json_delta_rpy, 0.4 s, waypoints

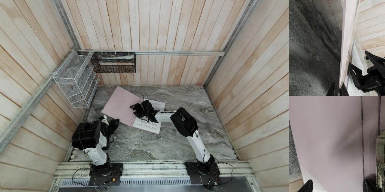R 423 158 47, 47 77 -43, -23 -37 -90, 68. L 324 272 46, 88 -36 -32, 12 -47 87, 8. Camera -126 72 876, 65 -1 -76, -1 -100 1

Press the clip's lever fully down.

{"right": {"position": {"x": -8.0, "y": -2.9, "z": -10.4}, "rotation": {"roll": -1.2, "pitch": 1.6, "yaw": -0.2}}, "left": {"position": {"x": -0.2, "y": 0.0, "z": -0.2}, "rotation": {"roll": 0.0, "pitch": 0.1, "yaw": 0.0}, "grip": 0.02}}
